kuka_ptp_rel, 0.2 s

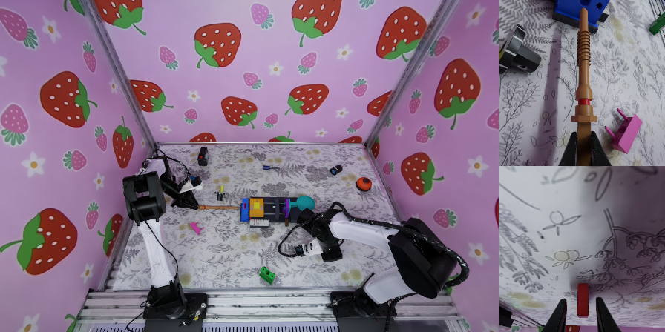R joints 38 87 42 -58 17 -54, 166 -238 28, 1 -36 -93, 100 6 -1, 28. L joints 14 137 105 -91 38 108, 353 286 50, -28 -71 -65, -93 2 38, 12. Camera -123 66 883, 64 0 -77, -1 -100 0

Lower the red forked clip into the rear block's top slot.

R: PTP_REL {A1 -0.18, A2 -0.07, A3 -0.28, A4 0.14, A5 -0.34, A6 -0.36}
R: GRIP(0.0)
L: GRIP(0.0)
